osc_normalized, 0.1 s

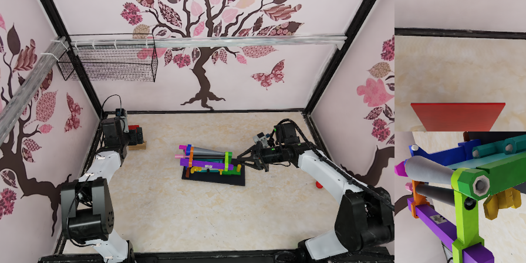R 319 -114 186, 19 84 -51, -22 -47 -85, 20. L 485 345 171, 85 2 -52, 3 -100 0, 88. Camera -126 64 894, 64 -1 -77, -3 -100 0

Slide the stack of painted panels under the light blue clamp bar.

[0.000, 0.000, 0.000, 0.000, 0.000, 0.000, 0.57, 0.009, -0.003, -0.002, 0.000, 0.000, 0.000, -1.00]
